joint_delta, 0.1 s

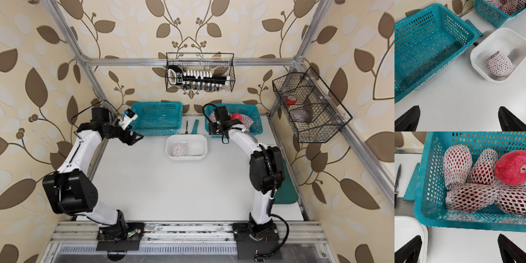R joints 19 109 91 -34 14 14, 486 -173 156, 62 -2 -78, 0 -100 3, 93. L joints 8 91 82 -49 35 39, 404 271 230, 53 -49 -69, -67 -74 2, 94. Camera -126 -47 890, 63 1 -78, 0 -100 -1

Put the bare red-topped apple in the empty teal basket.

R451471486532456450501
